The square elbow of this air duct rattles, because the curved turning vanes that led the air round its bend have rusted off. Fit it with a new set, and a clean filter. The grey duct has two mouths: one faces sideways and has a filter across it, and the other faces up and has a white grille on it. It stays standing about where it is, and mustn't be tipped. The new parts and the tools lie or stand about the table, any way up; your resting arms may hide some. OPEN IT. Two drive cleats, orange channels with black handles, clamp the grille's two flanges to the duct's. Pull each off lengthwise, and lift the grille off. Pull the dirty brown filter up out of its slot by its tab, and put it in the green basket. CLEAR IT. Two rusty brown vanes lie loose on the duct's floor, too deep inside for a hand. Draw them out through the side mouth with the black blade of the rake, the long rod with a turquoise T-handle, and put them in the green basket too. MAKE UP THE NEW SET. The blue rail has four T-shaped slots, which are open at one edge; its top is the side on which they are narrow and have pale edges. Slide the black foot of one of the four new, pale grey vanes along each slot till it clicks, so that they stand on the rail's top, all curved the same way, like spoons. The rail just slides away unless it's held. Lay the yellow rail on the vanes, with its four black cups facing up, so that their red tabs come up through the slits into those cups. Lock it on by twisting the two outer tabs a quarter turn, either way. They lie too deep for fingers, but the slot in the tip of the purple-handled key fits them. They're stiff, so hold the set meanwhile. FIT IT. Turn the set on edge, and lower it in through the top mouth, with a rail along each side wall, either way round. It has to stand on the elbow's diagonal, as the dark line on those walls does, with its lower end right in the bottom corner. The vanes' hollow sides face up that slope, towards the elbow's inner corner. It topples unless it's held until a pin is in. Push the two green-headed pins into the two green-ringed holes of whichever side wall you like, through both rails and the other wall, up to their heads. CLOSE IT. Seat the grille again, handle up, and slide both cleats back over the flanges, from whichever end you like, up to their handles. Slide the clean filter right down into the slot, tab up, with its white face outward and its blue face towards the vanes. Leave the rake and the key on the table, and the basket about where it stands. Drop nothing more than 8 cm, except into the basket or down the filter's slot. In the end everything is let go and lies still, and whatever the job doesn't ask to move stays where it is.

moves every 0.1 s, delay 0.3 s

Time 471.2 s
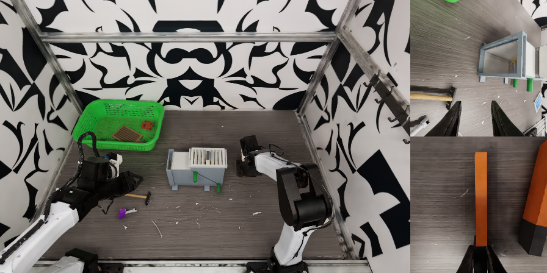C552 R541721374499594535600499504013 L440691348547569555579440508034

R501448515495516508490
R488437507496515513490
R478437495495513516490
R470441480494511518490
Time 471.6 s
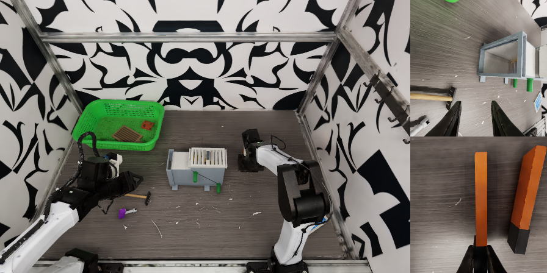C552 R543712380500595531600501495013 L440691348547569555579440508034

R466438474495510519490
R462433469497508519490
R458430467499507519490
R457434461499506518490
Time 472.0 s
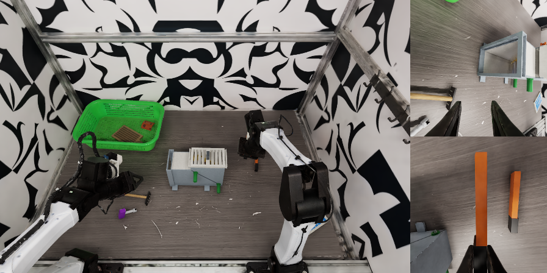C552 R539697381492596527598513484013 L440691348547569555579440508034

R458439456498506518490
R460445450497506516490
R463448447496506515490
R468457448496505512490
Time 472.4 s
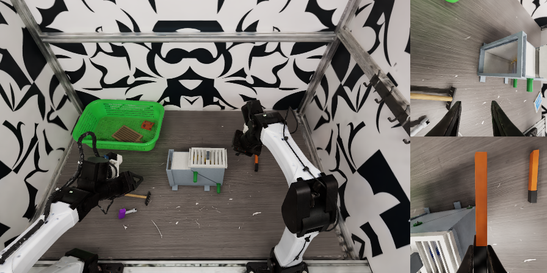C552 R528680372478594526593528478013 L440691348547569555579440508034

R474465451496505510490
R479472454496505508490
R483481454497505504490
R486488452497505502490
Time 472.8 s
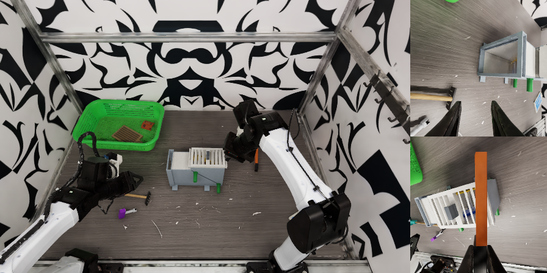C552 R516666356467592521589538473013 L440691348547569555579440508034

R490494451497505499490
R498506455500504494490
R504515460503504489490
R508520467504504487490
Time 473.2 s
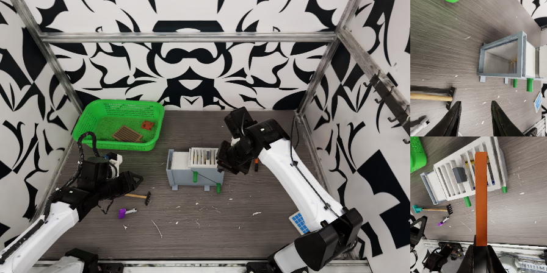C552 R510662343465592517587539471013 L440691348547569555579440508034

R512523479509502485490
R516527487512500483490
R517528495515496482490
R515525503518493483490
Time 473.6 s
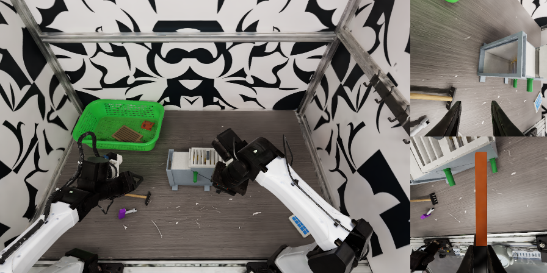C552 R510668329475596514592528471013 L440691348547569555579440508034

R510512509516495490490
R508509512516491492490
R507507514516489493490
R505506511514489493490
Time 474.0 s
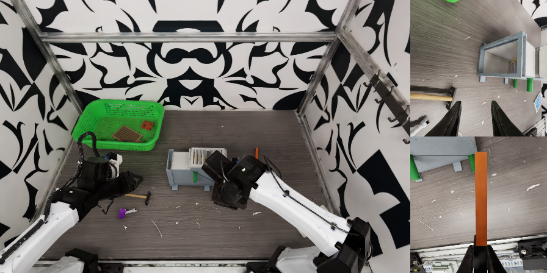C552 R514680324494598518597510479013 L440691348547569555579440508034

R503505510512488494490
R501503511511487495490
R502502512510490497490
R501500513508494498490
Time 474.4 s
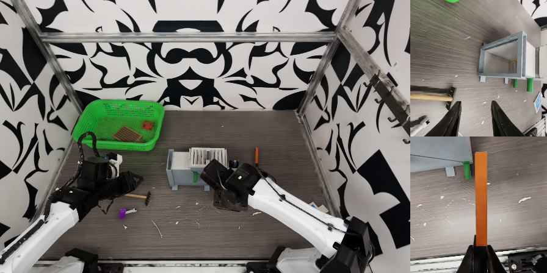C552 R517684325501597525599502489013 L440691348547569555579440508034

R500497514508497500490
R500497514507498501490
R501498515506499501490
R501499514506499500490
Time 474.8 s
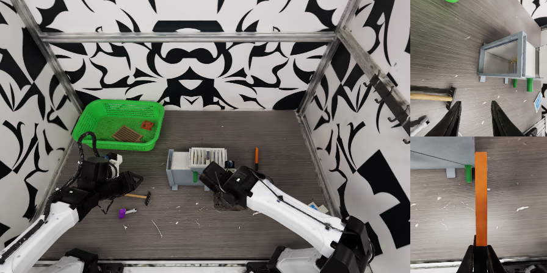C552 R517686327502596529600499498013 L440691348547569555579440508034

R500500511505499500490
R499499508505499500490
R500499506505500500490
R500498506505500501490
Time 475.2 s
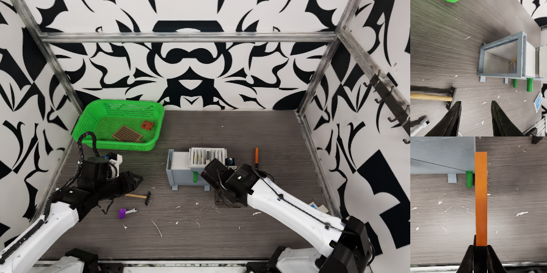C552 R517686329501595530600499499013 L440691348547569555579440508034

R500498506505501501490
R500498505504501500490
R501498504504501500490
R501498503503500500490
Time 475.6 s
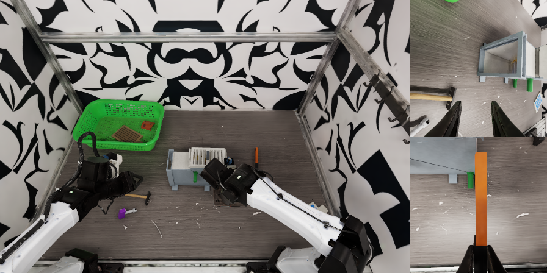C552 R517687330501595531600499500013 L440691348547569555579440508034

R501498502
R500497501
R500497500
R500498499
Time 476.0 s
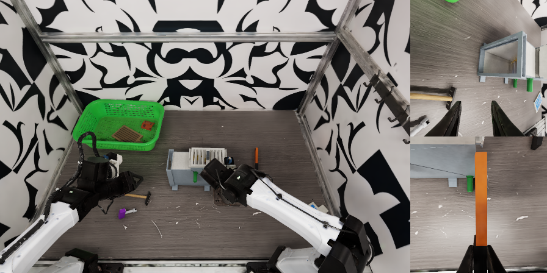C552 R517687331502594533600498499013 L440691348547569555579440508034

hold
hold
hold
hold
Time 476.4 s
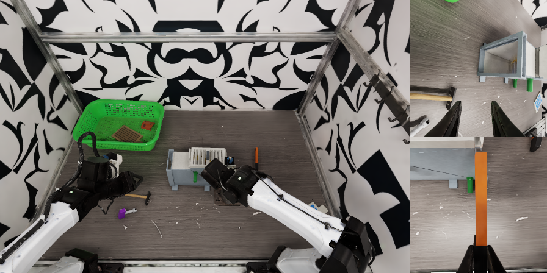C552 R517686331501594534600499499013 L440691348547569555579440508034

R500501501
R500501502
R500502503
R500502503
R499502503
R499502502
R499502501
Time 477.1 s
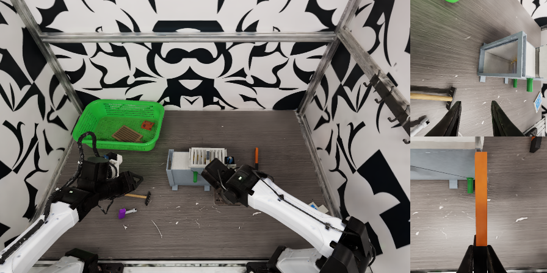C552 R518686332501594535600499500013 L440691348547569555579440508034

R499502501
R499503501
R499502501
R499502501
R499502500
R499502500
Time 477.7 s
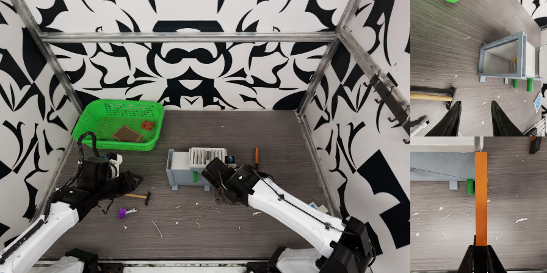C552 R518686332501594535600499499013 L440691348547569555579440508034

hold
hold
hold
R500500501
